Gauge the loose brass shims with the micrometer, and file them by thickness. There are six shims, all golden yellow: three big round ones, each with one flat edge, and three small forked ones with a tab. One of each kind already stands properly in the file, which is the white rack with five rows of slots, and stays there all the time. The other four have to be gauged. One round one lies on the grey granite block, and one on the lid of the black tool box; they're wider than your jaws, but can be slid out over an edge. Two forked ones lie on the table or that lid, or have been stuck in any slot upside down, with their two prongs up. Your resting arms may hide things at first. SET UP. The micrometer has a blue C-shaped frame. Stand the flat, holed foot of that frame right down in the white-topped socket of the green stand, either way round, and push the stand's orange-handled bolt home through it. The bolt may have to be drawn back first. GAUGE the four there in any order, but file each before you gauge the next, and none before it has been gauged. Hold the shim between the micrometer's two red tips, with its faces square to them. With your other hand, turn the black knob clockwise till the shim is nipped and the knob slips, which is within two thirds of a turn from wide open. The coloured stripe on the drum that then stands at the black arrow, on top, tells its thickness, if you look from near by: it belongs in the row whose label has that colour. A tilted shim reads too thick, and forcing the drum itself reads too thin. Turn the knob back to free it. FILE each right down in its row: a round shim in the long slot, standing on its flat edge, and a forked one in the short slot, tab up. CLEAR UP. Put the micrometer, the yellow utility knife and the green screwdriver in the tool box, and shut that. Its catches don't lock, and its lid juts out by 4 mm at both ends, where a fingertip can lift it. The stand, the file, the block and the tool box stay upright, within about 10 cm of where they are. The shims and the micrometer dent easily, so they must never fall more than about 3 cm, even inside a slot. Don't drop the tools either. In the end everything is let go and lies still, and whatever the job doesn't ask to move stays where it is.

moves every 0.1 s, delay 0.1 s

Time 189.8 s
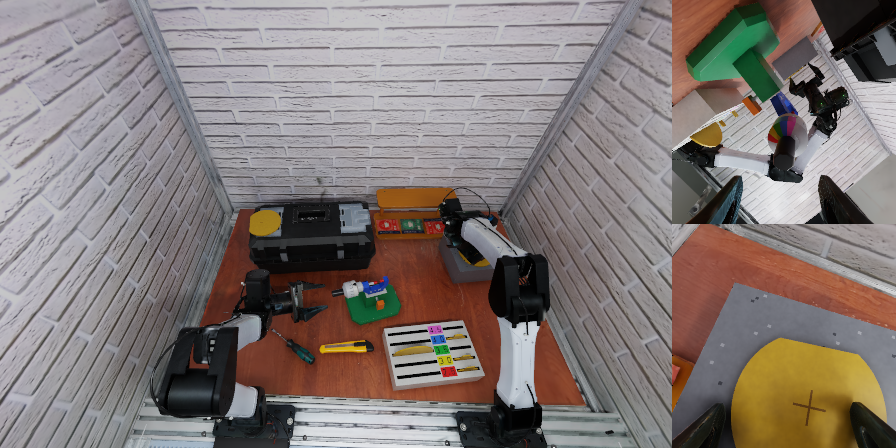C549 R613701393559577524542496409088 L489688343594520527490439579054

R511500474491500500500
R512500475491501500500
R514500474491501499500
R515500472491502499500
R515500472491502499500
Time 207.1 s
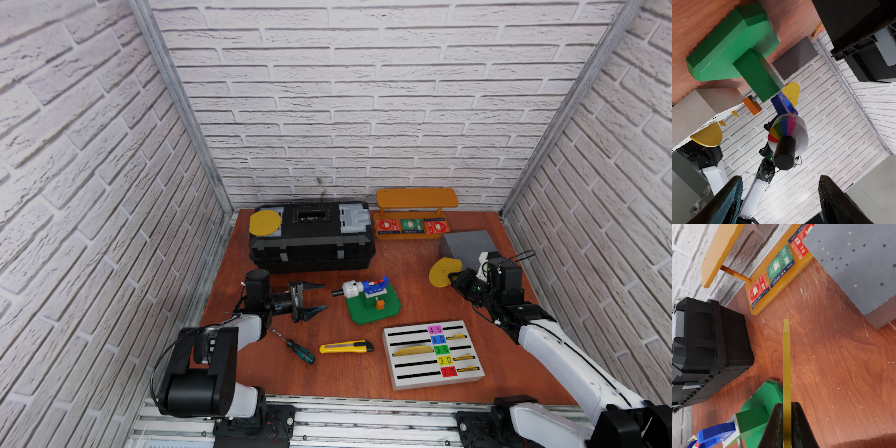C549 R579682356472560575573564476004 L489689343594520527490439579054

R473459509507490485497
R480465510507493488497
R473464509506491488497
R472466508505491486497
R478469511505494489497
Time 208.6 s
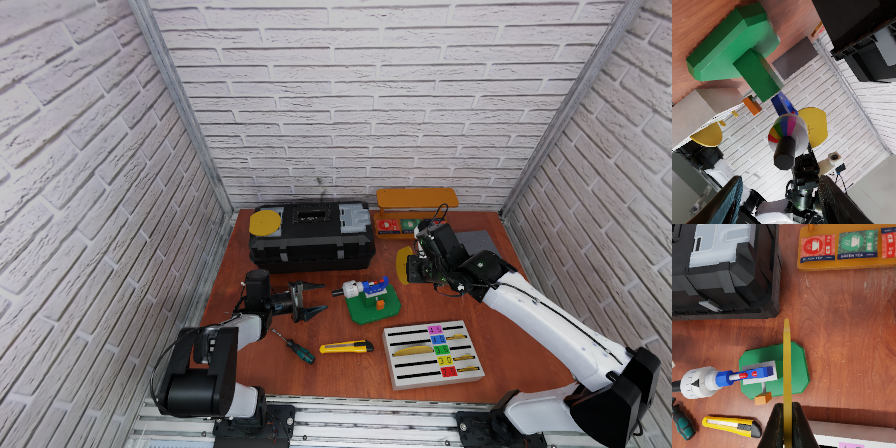C549 R543663352477580556597517516004 L489689343594520527490439579054

R478484504503495491497
R478485506504495491497
R477485507505496495497
R481486509506498497497
R484485510506499499497
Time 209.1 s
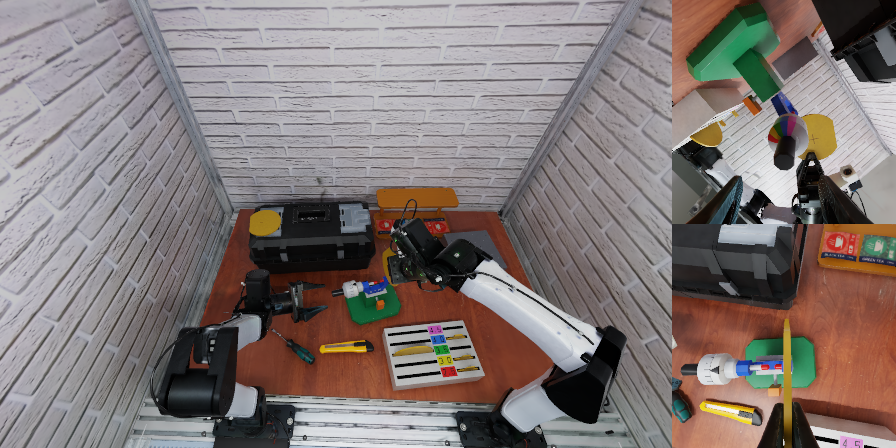C549 R536662350481584551596507525004 L489689343594520527490439579054

R484484512507500500497
R485484512507500501497
R485484512507500502497
R485485512507500502497
R484485512507500502497
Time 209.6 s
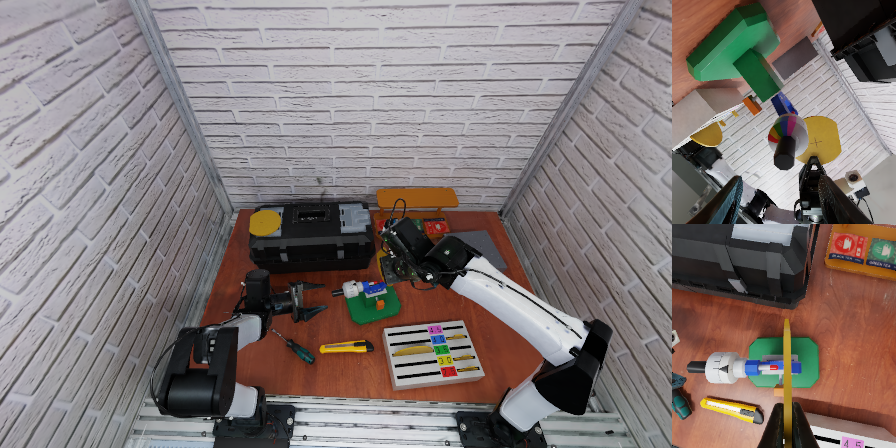C549 R532662350481584551596504528004 L489689343594520527490439579054

R485485512507501502497
R488485511507501502497
R492485511507502503497
R494486511506502503497
R494486512507503503497
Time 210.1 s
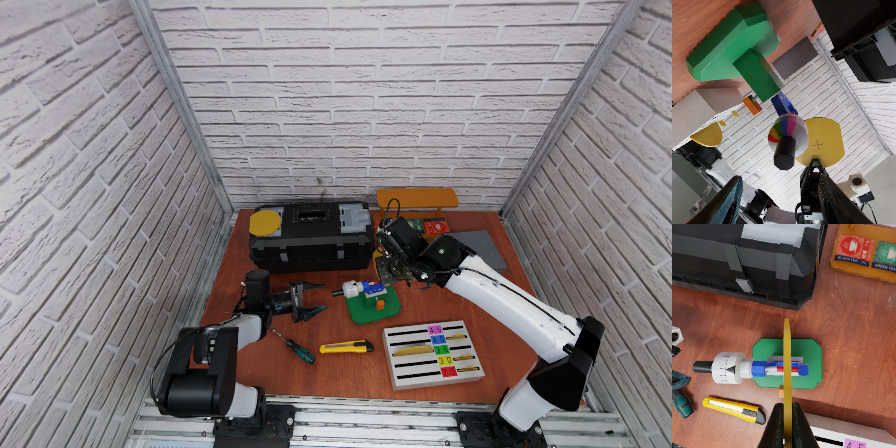C549 R530662350481584550595503530004 L489689343594520527490439579054

R494485512507503503497
R494487511506502503497
R494490509505502503497
R495495506503501503497
R496498504
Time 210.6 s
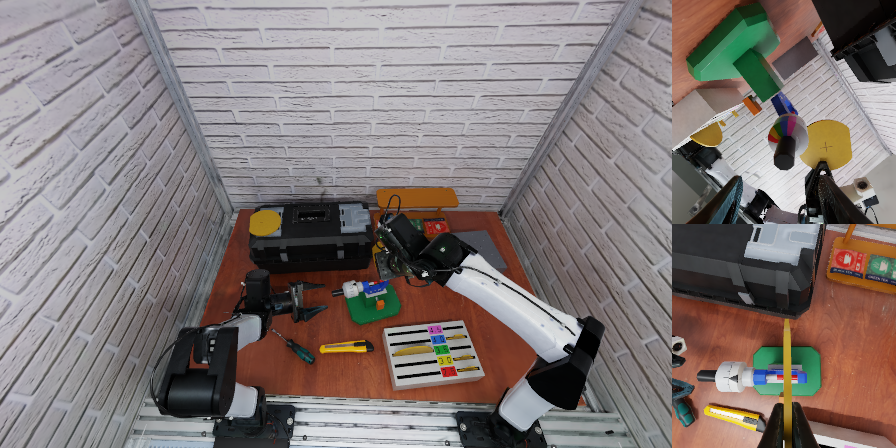C549 R529658352481581555596503529004 L489689343594520527490439579054

R497499502
hold
hold
hold
hold
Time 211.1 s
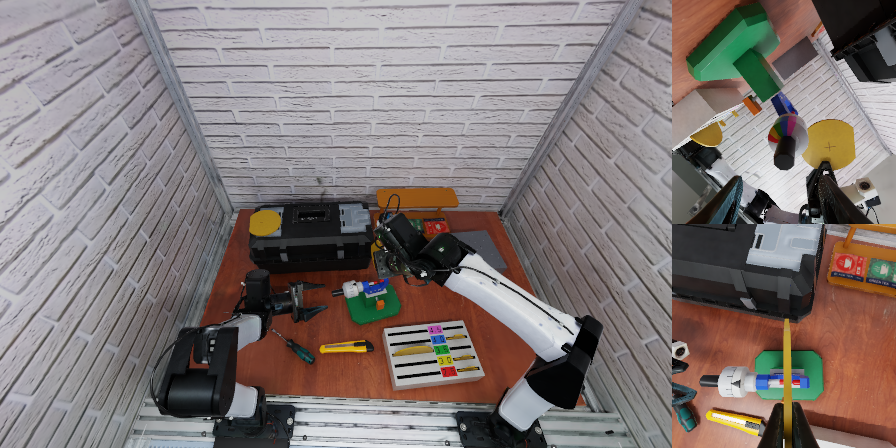C549 R528658353480581555596504529004 L489689343594520527490439579054

R500503500499500499497 L505500502507501500500
R499508501 L510500503513501499500
R499512501497500497497 L515501505519502499500
R499517501497500496497 L516499507522501500500
R500520501496500496497 L515494511526500500500
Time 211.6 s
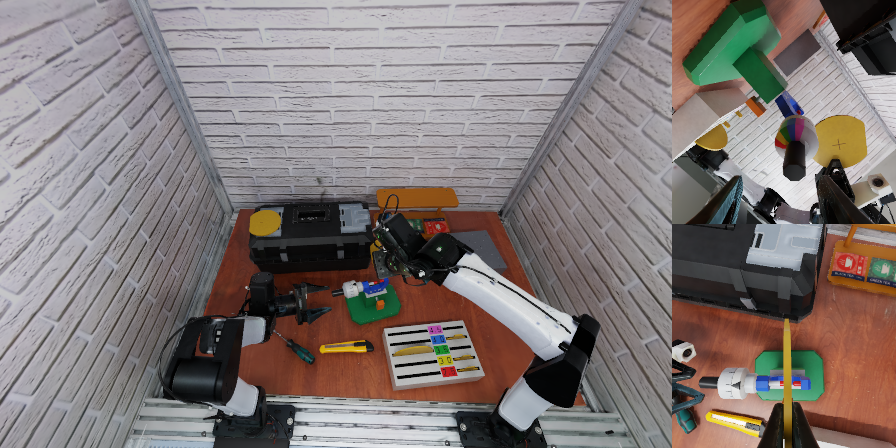C549 R528660354481582554596503528004 L493691343595516525493432573054

R501519501496500496497 L514491512529499499500
R501518500496500496497 L514492512529499499500
R502520500496500495497 L514492511528498499500
R502521500495500495497 L509490510523498499500
R503521499495500495497 L504489508517497499500
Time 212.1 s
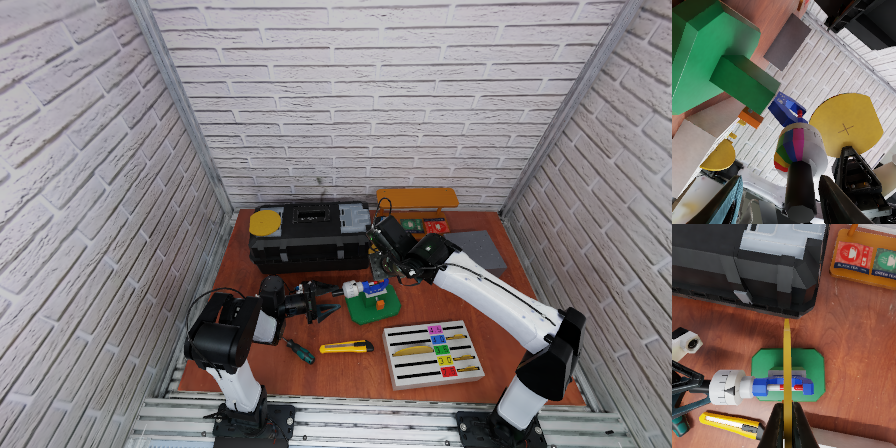C549 R526665355484584552596501528004 L499691345596509525494416554054

R504517499496500496497 L499490508512496500500
R504515498496500496497 L499492506509497500500
R504515498497500496497 L499494505507497500500
R505516498496500496497 L499495505506497500500
R505518498496500496497 L499496504505498500500
